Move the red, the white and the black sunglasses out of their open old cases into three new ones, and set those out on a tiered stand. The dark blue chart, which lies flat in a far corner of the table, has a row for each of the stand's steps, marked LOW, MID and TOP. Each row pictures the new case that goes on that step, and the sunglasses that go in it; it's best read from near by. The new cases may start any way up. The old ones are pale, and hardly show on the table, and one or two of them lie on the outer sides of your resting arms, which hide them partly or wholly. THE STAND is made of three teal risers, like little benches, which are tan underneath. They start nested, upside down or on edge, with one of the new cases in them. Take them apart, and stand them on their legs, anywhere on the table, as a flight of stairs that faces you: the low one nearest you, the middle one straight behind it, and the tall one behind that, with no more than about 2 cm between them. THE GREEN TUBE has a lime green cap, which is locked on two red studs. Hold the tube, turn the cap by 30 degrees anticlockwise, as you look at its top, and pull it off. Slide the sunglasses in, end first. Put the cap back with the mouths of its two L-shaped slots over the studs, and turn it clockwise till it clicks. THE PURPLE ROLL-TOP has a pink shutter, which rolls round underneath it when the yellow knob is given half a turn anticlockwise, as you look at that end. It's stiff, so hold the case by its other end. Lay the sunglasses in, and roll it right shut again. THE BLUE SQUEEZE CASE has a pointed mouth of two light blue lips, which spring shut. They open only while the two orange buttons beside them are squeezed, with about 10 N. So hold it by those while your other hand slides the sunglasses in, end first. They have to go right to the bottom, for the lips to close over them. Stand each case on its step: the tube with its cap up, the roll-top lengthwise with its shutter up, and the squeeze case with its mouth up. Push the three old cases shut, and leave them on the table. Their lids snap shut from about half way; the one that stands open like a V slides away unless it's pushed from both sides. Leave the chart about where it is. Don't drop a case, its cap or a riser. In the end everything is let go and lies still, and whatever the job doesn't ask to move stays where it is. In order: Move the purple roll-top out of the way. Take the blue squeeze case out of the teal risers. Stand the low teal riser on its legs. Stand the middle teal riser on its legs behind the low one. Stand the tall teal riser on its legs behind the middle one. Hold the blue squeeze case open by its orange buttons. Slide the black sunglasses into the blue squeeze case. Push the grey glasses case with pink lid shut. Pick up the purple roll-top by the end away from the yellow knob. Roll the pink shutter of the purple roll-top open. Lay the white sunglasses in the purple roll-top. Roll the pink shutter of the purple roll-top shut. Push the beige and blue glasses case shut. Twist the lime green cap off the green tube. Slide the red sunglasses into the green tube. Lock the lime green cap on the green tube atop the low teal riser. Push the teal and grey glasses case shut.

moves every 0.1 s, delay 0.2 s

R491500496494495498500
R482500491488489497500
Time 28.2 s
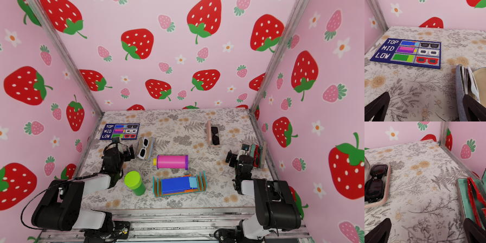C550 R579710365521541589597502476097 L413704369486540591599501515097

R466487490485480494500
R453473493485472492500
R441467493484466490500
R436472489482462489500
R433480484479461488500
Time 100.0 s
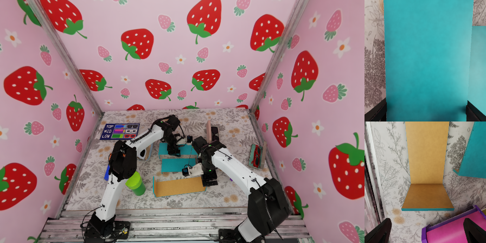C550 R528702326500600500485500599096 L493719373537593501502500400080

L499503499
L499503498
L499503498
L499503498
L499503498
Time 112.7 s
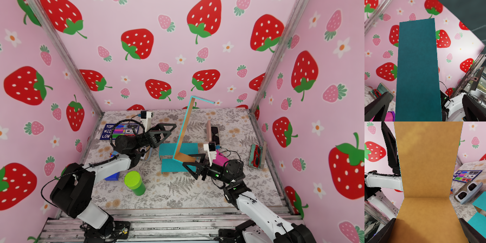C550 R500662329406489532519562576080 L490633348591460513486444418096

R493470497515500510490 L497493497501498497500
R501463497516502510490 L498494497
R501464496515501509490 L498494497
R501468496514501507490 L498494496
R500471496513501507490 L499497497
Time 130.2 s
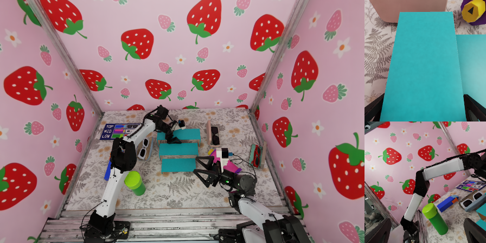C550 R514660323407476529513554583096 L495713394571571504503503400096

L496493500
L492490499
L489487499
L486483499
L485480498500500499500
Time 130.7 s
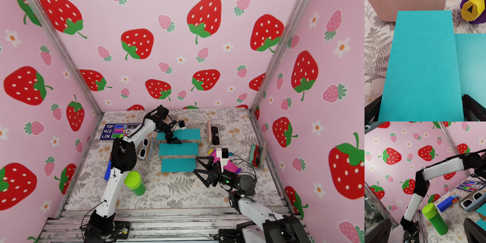C550 R514660323407476529513554583096 L494713393570572503502502400096

L482476499
L477469500
L473461501501498497500
L469456501501496498500
L468454502502495498500
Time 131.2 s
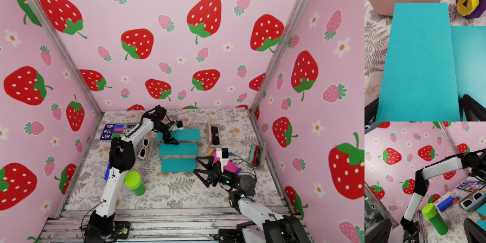C550 R514660323407476529513554583096 L489711392568573501502499400096

L462457498500489500500
L457461495497484502500
L449467490494478505500
L445470491493473507500
L440477488490470509500
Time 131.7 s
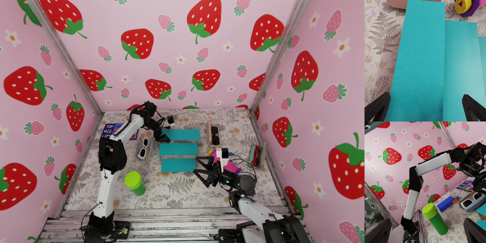C550 R514660323407476529513554583096 L472700388563577507517494402096

L439480488490467510500
L433484484487464511500
L429487479486461513500
L426489477485458514500
L425492475485457514500
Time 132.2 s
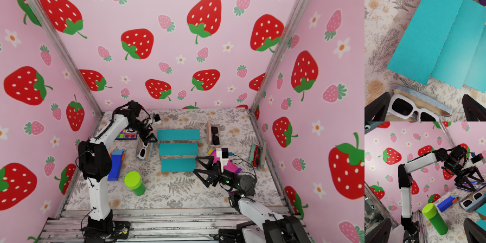C550 R514660323407476529513554583096 L448695381545588515555486418096

L426496474485457514500
L426500474485457515500
L428505475486457515500
L429509475487457515500
L432516475488459514500
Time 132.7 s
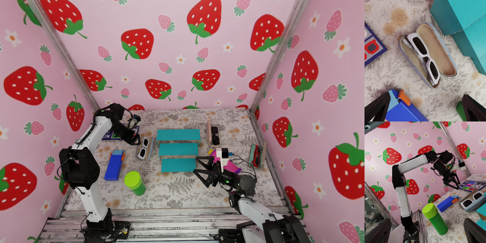C550 R514660323407476529513554583096 L424695372522597513587487452096

L436520476489461514500
L448526482492468511500
L459530489496474509500
L473533493498482506500
L482535495498487504500
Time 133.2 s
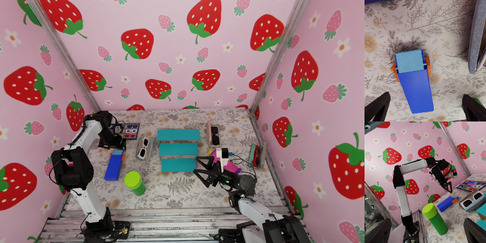C550 R514660323407476529513554583096 L402706362503600500600497494096

L489525499500491502500
L492516502501493502500
L493509503502494501500
L493506502501495501500
L494506500501495500500
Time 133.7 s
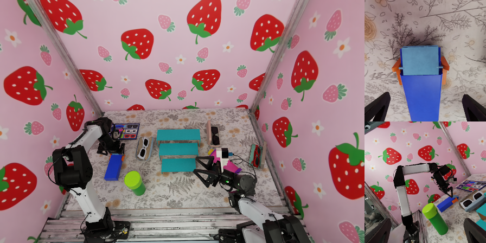C550 R514660323407476529513554583096 L400712361500600499600500499096

L494505499500495500500
L495505499500496500500
L497502500
L499502500
hold
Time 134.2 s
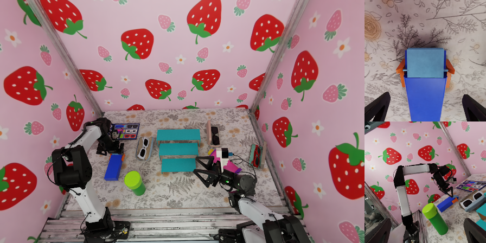C550 R514660323407476529513554583096 L398714361500600500600500503096

hold
hold
L500510501501499500500
L499519502502498500500
L499517502
L499515504
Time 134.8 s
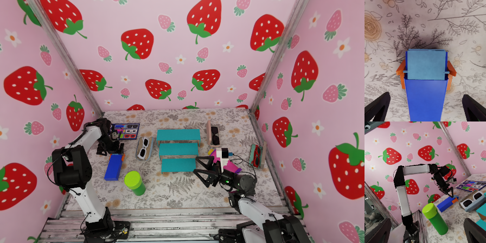C550 R514660323407476529513554583096 L398716360500600500600500504096

L499512506
L500514504
L500514503
L500512504
L500507505
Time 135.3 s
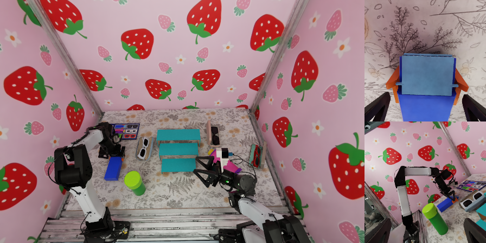C550 R514660323407476529513554583096 L398723360500600500600500505096

L500505503
L500506501500500500500
L501507499
L501508499
L501506499
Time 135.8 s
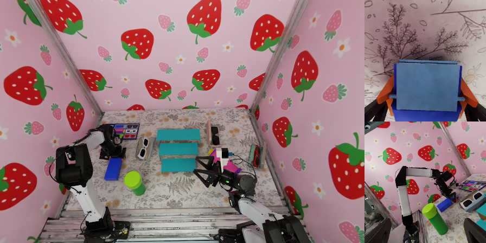C550 R514660323407476529513554583096 L398726360500600501600500505096

L500503500
L500501502
hold
hold
hold
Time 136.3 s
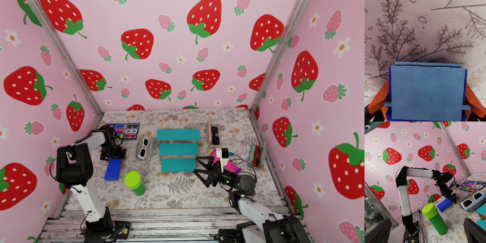C550 R514660323407476529513554583096 L398728360500600501600500505096

hold
L500500501499500500460
L500500500499500500460
L500499501499500500460
L500502499499500500460
L500502500500500500460
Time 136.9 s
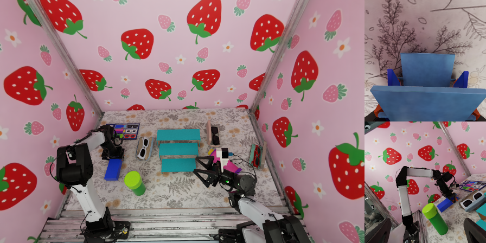C550 R514659323407476529513554583096 L398727360500600500600500505073

L500502500500500500460
R504504508495503499460 L501492496498500500490
R507507516490506497460 L501481492496500500490
R515511530485513494463 L502465491496501500490
R521515540482518492483 L502452491496501500490
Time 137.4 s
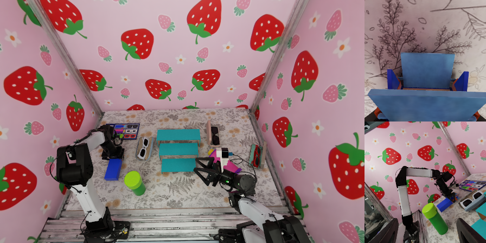C550 R515660325408479533516556581053 L399726359501600498600499505072

R529525552478523488491 L505436501501502499490
R534536559474526485500 L508426507506503499490
R537545561471527480500 L517423513512507497490
R538550559469527477500 L525424517515510495490
R539557556467524474500 L540428524521516492490
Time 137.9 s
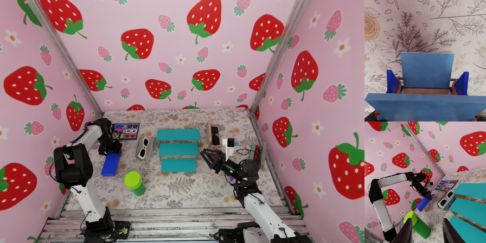C550 R526662345421501561547565559041 L399708364500600502600500504072

R540561553466522472500 L551431532526520490490
R541563548466519470500 L563434536532525489490
R540562544466516469500 L570432543537528488490
R540562541466512468500 L575432542541530487490
R540561539466510468500 L576432540543531486490
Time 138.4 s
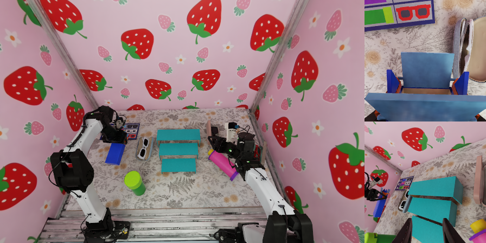C550 R539676371448547571580557520041 L418693375513596526597492479072

R537562538467506470500 L577434531543531485490
R533562536468504473500 L578435524543532485490
R526558530474501478500 L579435515544532485490
R520553523478500483500 L579430510545533485490
R514547513483499488500 L578426501547533484490
